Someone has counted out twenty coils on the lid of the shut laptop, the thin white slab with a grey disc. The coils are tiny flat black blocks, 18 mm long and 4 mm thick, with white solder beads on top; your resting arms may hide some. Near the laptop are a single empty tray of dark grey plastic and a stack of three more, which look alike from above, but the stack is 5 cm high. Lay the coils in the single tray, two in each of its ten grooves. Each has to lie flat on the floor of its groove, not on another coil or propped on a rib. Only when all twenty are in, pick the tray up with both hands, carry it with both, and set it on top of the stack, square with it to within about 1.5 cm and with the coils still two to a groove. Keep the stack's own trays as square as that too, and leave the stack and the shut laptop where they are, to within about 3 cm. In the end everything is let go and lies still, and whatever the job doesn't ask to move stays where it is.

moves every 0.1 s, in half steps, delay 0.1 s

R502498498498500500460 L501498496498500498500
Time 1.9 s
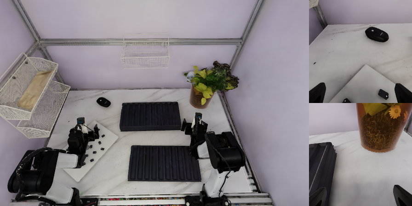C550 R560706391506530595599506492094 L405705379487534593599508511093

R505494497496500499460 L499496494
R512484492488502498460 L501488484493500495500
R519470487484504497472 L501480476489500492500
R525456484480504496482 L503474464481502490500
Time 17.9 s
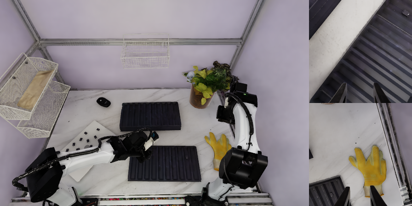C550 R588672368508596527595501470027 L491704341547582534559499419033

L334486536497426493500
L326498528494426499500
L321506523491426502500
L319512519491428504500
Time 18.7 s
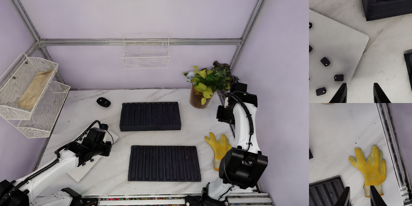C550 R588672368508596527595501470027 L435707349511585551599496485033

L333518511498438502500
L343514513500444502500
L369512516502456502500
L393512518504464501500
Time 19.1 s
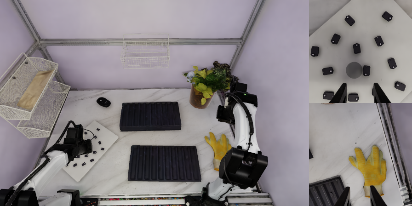C550 R588672368508596527595501470027 L406712350490588547597498524033

L431508520506478501500
L455502520508488501500
L476494520510496502500
L487492516508500501500
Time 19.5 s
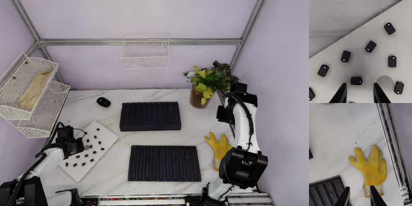C550 R588672368508596527595501470027 L395715351483589543593499537033

L493490513508500501500
L494492511506500501500
L494492511506500501500
L494492509506500501500
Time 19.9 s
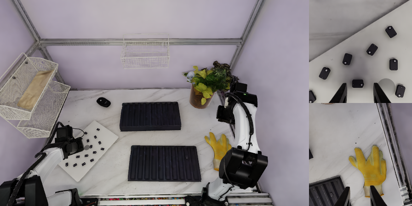C550 R588672368508596527595501470027 L394715351483588544593499537033

L494494509
L497494506
L497496504
hold
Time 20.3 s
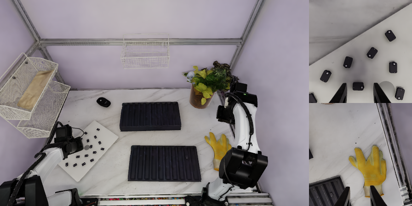C550 R588672368508596527595501470027 L393714352483587546593499537033

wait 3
L501514496494500499500
L500528490488500498500
L500536488486498497500
L501536486486498497500
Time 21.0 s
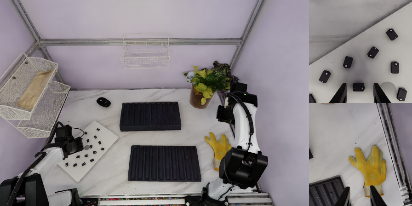C550 R588672368508596527595501470027 L393716352483588544593499537033

L502522490490500498500
L501514494
L501508496
L501506496
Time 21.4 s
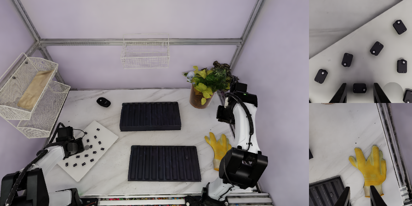C550 R588672368508596527595501470027 L393719351484590540593500537033

L501504496
L501504496
L500504498
L500504498
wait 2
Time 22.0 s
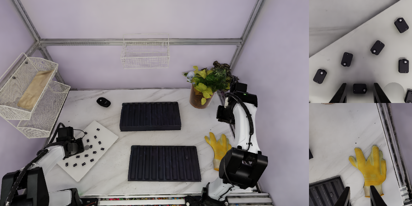C550 R588672368508596527595501470027 L393720351484591539593500537033

hold
hold
L500498500500500500476
L500498500500500500476
L499480506508500501487
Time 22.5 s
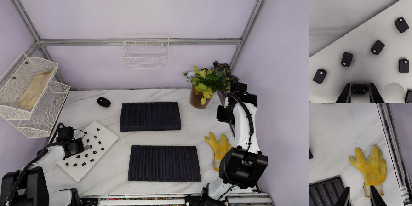C550 R588672368508596527595501470027 L393720350484591539593500537019

L498462510516500503493
L512440510522504504493
L526428511526508505493
L570440497518522501490
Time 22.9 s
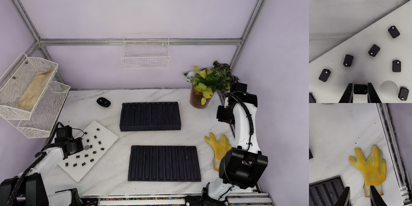C550 R588672368508596527595501470027 L394714352483587546593499536017

L607458484508536500490
L636480471500544498490
L645494464496546499490
L647500463496546499490
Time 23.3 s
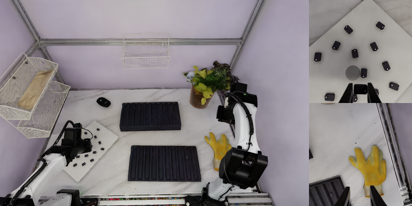C550 R588672368508596527595501470027 L413707351496584554599496513017

L647500463498546500490
L649494467502546500490
L656488472504546499490
L662480482509548498490
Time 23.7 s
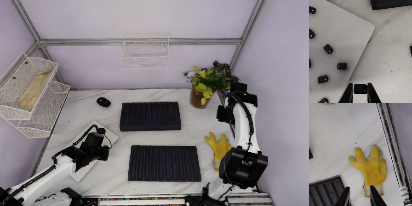C550 R588672368508596527595501470027 L439709343513586549598497480017

L669472491514548492490
L674470496516550489490
L680470495517552487490
L686470494517554487490
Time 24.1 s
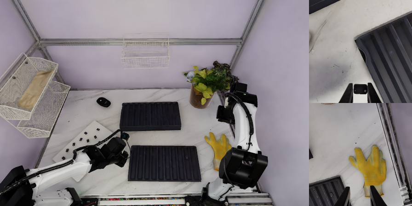C550 R588672368508596527595501470027 L465709337527586542587497451017

L693470490517558487490
L694474486515562487490
L693478481514564488490
L687482478512564490490
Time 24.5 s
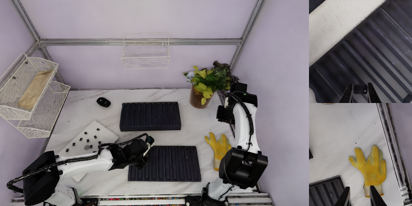C550 R588672368508596527595501470027 L493709335540584535568498427017

L682486473509564494490
L672490471509562496490
L661498467506562499490
L644508462504560503490
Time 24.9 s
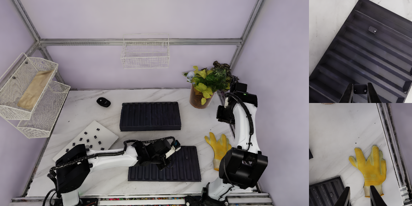C550 R588672368508596527595501470027 L522708333552582524543500410017

L632516460503558505490
L613520460501554506490
L601524460500550508490
L576524463499540508490
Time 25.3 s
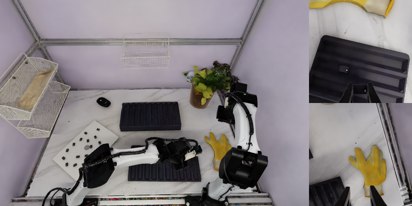C550 R588672368508596528595501470027 L545710330556582512517502402017

L555526466499534508490
L530524469496524509490
L519520475497518507490
L510512479497512504490
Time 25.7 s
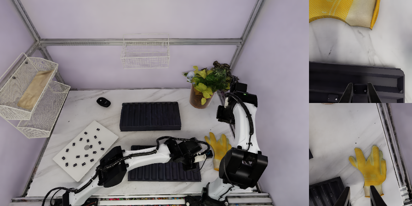C550 R588672368508596528595501470027 L554713327555584504503503400017

L506508481498508502490
L505506483498506500490
L507504483498506500490
L507504483498506500490
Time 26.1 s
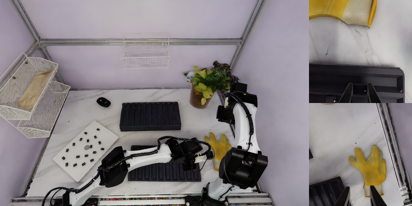C550 R588672368508596528595501470027 L554713327553584503501503400017

L507504483498506500490
L508504487
L508504491
L504504499
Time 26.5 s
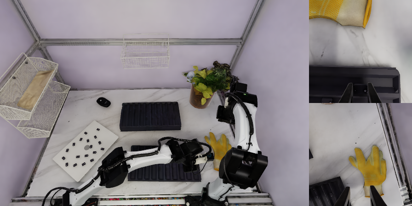C550 R588672368508596528595501470027 L555714325553584501499502400017

hold
hold
L502496502
hold
hold
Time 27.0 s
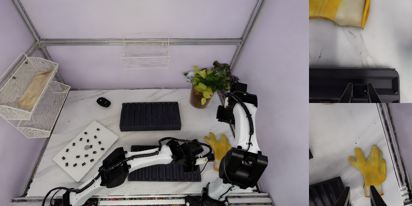C550 R588672368508596528595501470027 L555714325554584501498502400017

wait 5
L493516503497500504490
L489530502497500506490
L490536500497500506490
L491538496497500507490
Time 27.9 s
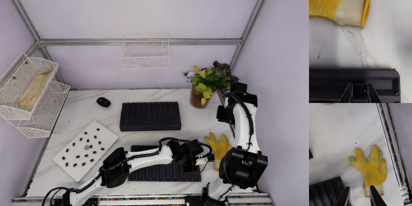C550 R588672368508596528595501470027 L555715325553585500498501400017

L491530496497500506490
L493524497
L494516497
L494512497
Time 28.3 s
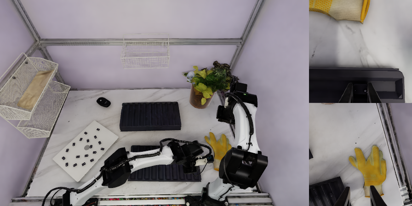C550 R588672368508596528595501470027 L555718324551586499498501400017

L494512497
L494512499
L494512497
L496508499
hold
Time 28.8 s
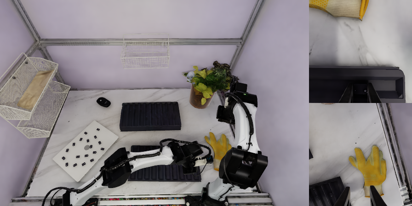C550 R588672368508596528595501470027 L554719324550586499498500400017

hold
hold
L500500502500500500514
L500500500502500500511
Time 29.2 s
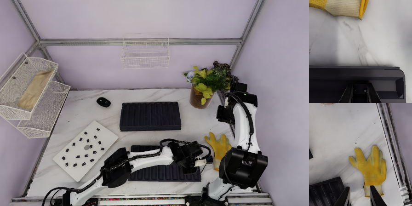C550 R588672368508596528595501470027 L554720324550586499498500400018

L504470503503500494509
L507440503504500489500
L509412504507500483500
L509382504508500479500
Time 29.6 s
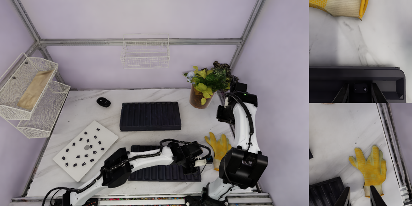C550 R588672368508596528595501470027 L554720324551586499498500400028

L505372507508498477506
L498372510509496475506
L470392517508490479500
L448410527508484481500
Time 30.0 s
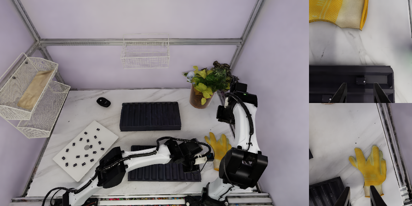C550 R588672368508596528595501470027 L553710324556583500498502400033

L419424540507476483500
L407424552508470479500
L391428561510464478500
L385430568510462478500
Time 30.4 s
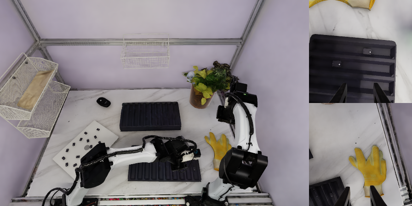C550 R588672368508596528595501470027 L537708327555583505508501400033

L378438573512458478500
L374446576512458480500
L367456577512458482500
L365462578511458484500
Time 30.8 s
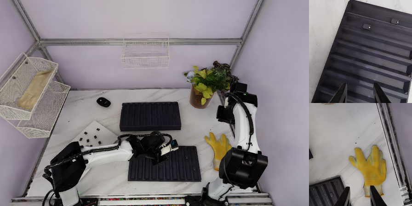C550 R588672368508596528595501470027 L513706336556581517528502404033

L365466580512458488500
L365472578512458490500
L363476578511460494500
L359482577509462498500
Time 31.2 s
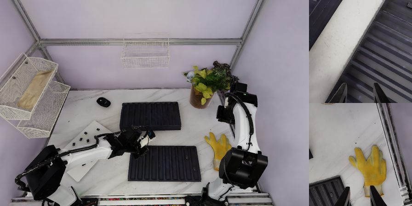C550 R588672368508596528595501470027 L488707347551580530549502413033

L357486577508464500500
L360490573506466501500
L361492569506468501500
L361492569506470503500
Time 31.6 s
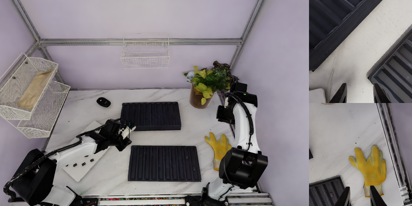C550 R588672368508596528595501470027 L462709360541581542569502428033

L361492567504472503500
L363494570504472503500
L369500569500474502500
L376502572500476502500
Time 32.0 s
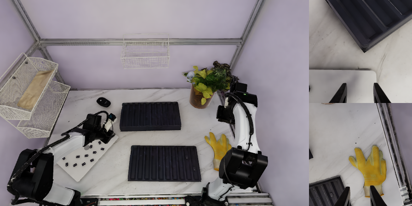C550 R588672368508596528595501470027 L437711372530582549583503444033

L398496568502480502500
L414494559502484502500
L445492543502492500500
L468490531500496500500
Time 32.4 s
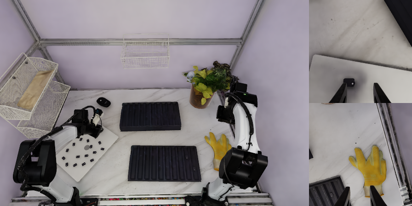C550 R588672368508596528595501470027 L418715381522584550590503457033

L486486518
L497482514
L500480512
L500480512
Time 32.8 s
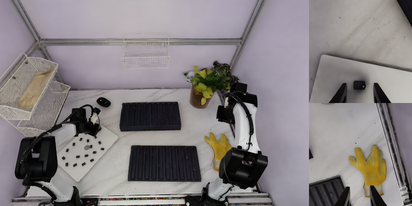C550 R588672368508596528595501470027 L416716382521585549591502458033

L500480512
L498482510
L499490504
L498496500
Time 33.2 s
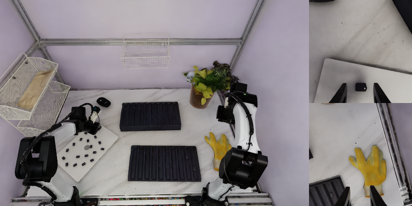C550 R588672368508596528595501470027 L416714384521584550591502458033

hold
L500496500
L500496502
L500496502
L500496502
L500496502
L500496502
L500496502
L500496502
L500510498498500500500
L499524496494500499500
L499532494492500500500
L500540492490500500500
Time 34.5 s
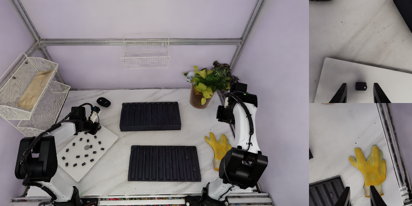C550 R588672368508596528595501470027 L416715383521584549590502457033

L499536494492500500500
L501526494494500501500
L501518496
L501518496
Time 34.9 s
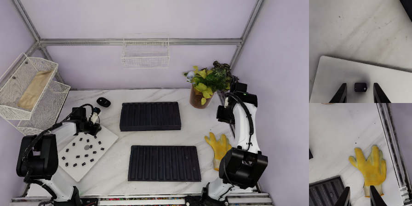C550 R588672368508596528595501470027 L416717383521586547591501457033

L501518496
L501518496
L501516496
L500512498
L498508498
L498506498
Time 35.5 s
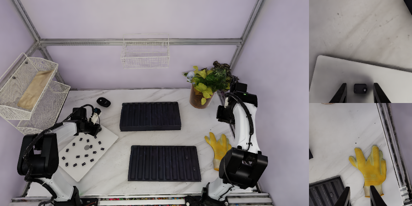C550 R588672368508596528595501470027 L416719383521586546591500457033

L499504496
L501504496
L499506496
L499504496
L499504496
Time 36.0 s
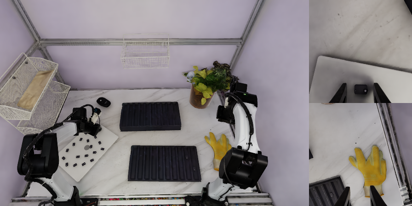C550 R588672368508596528595501470027 L415719383521586546591501458033

L498502498
L500502498
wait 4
L500500500500500500476
L500500500500500500476
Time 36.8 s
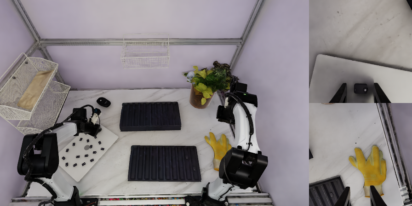C550 R588672368508596528595501470027 L415719383521586546591501458028

L499476504506500499487
L499454508512500500493
L513428507520504500494
L526406505527506499494
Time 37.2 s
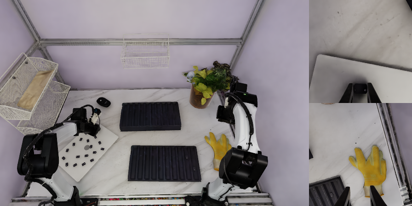C550 R588672368508596528595501470027 L415718383521586547591501458016

L561404487527514499490
L597418472523524496490
L631446452517532495490
L643464444511532494490
